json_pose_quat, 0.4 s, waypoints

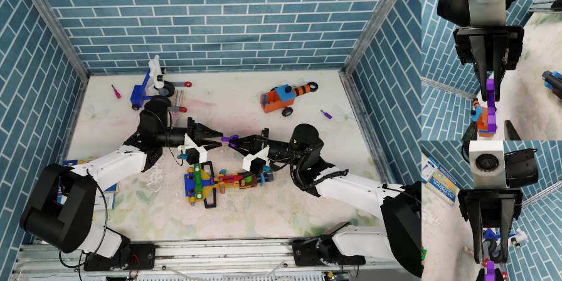R 255 -30 217, 25 97 -5, 54 -10 83, 8. L 273 10 212, 0 -99 -14, -53 12 -84, 26. Camera -100 31 833, 51 0 -86, -2 -100 -1
{"right": {"position": [0.255, -0.030, 0.217], "rotation": [0.113, -0.296, -0.661, -0.681], "gripper": 0.008}, "left": {"position": [0.273, 0.010, 0.212], "rotation": [0.183, 0.209, -0.727, 0.628], "gripper": 0.026}}

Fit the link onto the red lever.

{"right": {"position": [0.255, -0.030, 0.218], "rotation": [0.114, -0.296, -0.661, -0.680], "gripper": 0.000}, "left": {"position": [0.277, -0.003, 0.207], "rotation": [0.182, 0.219, -0.726, 0.626]}}
